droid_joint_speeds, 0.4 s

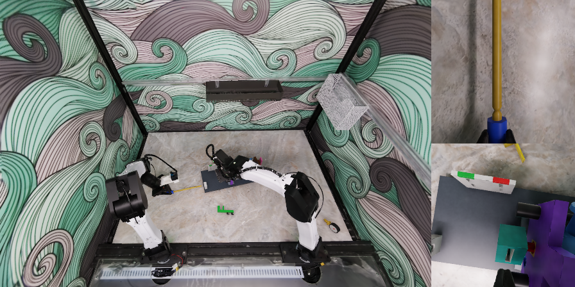R joints 49 116 94 -45 12 25, 342 34 105, 41 15 -90, 37 -93 1, 0. L joints 20 107 66 -63 26 98, 275 320 45, -5 -51 -86, -96 -21 18, 16. Camera -114 61 905, 64 1 -77, -1 -100 -2

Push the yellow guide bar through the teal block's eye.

[-0.02, 0.05, -0.02, 0.08, -0.02, -0.02, 1.00, -0.06, -0.01, -0.01, 0.02, 0.00, -0.04, 1.00]
